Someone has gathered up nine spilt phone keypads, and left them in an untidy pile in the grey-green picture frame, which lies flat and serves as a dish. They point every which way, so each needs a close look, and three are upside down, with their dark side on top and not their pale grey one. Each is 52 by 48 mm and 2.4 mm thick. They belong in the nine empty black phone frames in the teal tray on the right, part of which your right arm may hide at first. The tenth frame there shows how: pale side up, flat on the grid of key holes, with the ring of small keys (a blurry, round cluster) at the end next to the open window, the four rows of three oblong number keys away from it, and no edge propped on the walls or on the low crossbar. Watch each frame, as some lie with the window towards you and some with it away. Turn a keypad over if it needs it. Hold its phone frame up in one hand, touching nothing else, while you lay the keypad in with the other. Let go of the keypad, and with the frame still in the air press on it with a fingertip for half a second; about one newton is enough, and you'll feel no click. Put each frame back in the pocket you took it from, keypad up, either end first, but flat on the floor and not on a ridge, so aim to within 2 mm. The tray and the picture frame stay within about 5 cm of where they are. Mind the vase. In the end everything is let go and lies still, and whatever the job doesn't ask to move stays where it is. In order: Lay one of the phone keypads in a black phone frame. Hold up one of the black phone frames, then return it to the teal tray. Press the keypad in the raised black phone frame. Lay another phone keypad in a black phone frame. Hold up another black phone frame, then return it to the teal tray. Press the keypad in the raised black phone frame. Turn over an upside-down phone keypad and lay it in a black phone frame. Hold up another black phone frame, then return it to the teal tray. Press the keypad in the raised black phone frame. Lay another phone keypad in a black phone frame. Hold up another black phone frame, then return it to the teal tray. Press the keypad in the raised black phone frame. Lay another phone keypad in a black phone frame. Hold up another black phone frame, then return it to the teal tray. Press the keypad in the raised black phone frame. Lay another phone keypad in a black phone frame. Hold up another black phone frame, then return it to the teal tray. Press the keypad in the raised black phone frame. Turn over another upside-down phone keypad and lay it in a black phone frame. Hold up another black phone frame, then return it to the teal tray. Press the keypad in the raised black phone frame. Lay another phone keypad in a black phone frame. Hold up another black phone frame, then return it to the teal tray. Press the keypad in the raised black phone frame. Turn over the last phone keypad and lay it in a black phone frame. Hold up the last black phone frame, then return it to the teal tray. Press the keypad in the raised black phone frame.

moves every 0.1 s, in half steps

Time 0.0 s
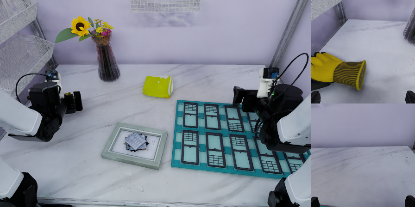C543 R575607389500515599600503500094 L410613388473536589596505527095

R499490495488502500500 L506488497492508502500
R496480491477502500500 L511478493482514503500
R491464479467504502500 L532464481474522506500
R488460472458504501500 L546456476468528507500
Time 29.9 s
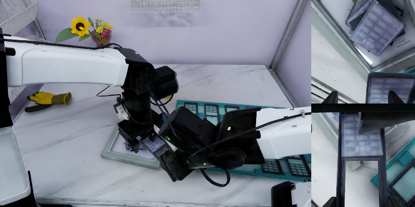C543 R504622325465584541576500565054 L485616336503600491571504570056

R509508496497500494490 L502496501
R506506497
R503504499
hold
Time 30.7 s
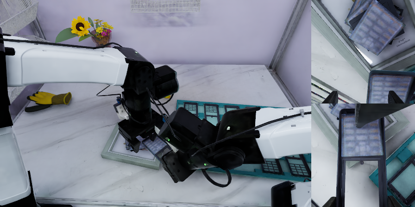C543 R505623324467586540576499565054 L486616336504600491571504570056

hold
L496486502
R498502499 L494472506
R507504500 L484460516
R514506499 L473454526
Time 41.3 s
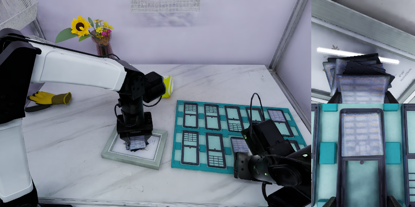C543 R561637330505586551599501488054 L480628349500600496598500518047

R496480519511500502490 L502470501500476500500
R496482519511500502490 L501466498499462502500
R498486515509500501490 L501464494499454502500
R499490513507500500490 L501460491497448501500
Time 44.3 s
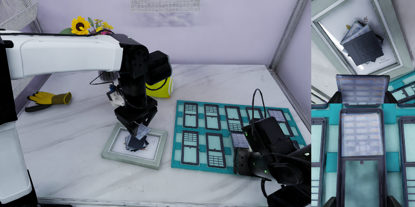C543 R560634332505583555599502488054 L482611346503600497563501578047

R501514498
R498514499
R495514501
R496514500
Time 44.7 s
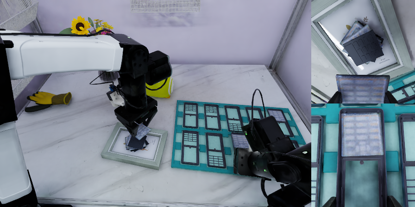C543 R561635332505584554599502487054 L482611346503600497563501578047

R497516498
R498516496
R499518495
R499518495
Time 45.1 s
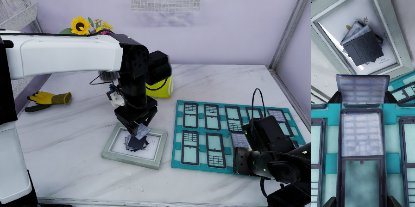C543 R560635333505584555599502487054 L482611346503600497563500578047

R499520495495498501490
R500518496
R499512497
R498508499
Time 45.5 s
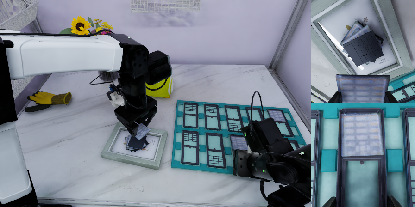C543 R560637332504585553599502488054 L482611346503600497563500578047

R500506500
R500504500
R500504500
R501504498
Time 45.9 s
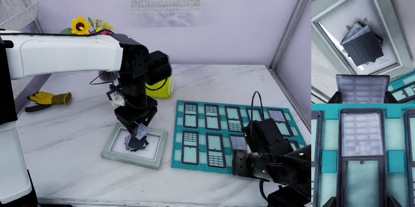C543 R560637332504585553599503488054 L482611346503600497563500578047

R501504498
R502504497
R502504497
R502504497
R500504496
R500504496
R500502496
R502502497
R502502497
R502502497
R502502497
R502502497
R502502497
R502502497
R502502497
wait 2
R499502497
R499502497
hold
R504502498
R504502498
R502502497496502500517
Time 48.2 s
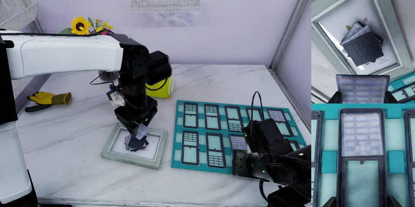C543 R560638332504585553599503488055 L482611346502600497563501578047

R499502497496500500517
R500500500498500499513
R498496503
R498496503
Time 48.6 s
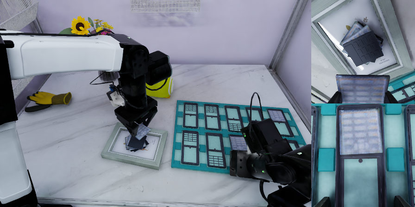C543 R561638332505586552599502488069 L482611346502600497563501578047

R499496502
R499496502
R499496502
R501494503
R501490503
R501478503
R498466503
R497454505
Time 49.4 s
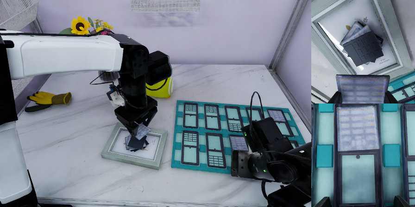C543 R561637330506587549599501487069 L482611346502600497563501578047

R494444510505498503500
R494454515510500503500
R493468517510498503500
R494482515508498502500
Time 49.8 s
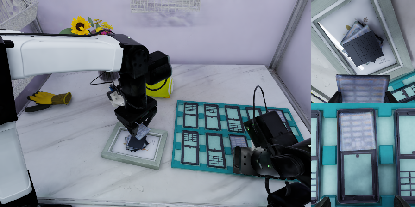C543 R562633329506587548599500487069 L482611346502600497563501578047

R495482518508498502500
R491480520510498503500
R490480522511498504500
R491480520510498503500
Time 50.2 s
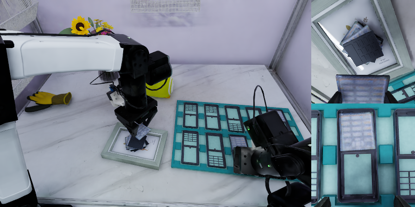C543 R561632330506587549599501487069 L482611346502600497563501578047

R492484518510498503500
R495488513508498502500
R498496508
R498498503
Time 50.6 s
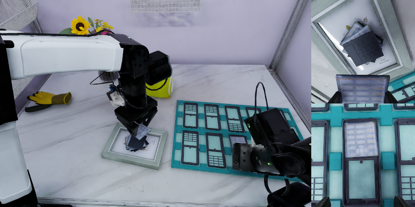C543 R561630332505585552599503487069 L482611346502600497563501578047

hold
hold
hold
hold
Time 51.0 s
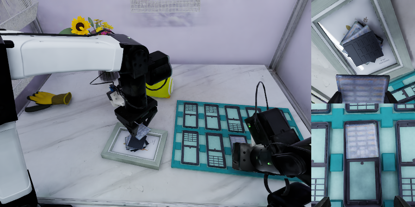C543 R560630332504585553599503487069 L482611346502600497563501578047

R486502501504500498500
R470500504511500497500
R447498509516502496500
R442498513521512496500
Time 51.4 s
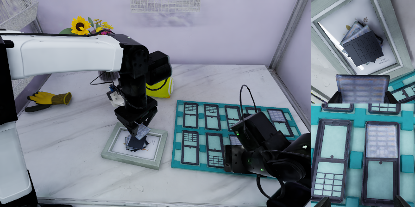C543 R552630332500583556600501497069 L482611346502600497563501578047

R439498518524520495500
R436488528531526499500
R439478534535526504500
R432474537537524508500
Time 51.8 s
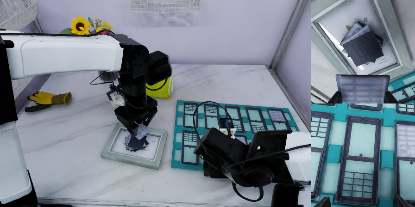C543 R540632332506579561600495497069 L482611346502600497563501578047

R434478534534522508500
R436480530533518507500
R458482524527516506500
R470486520524514502500
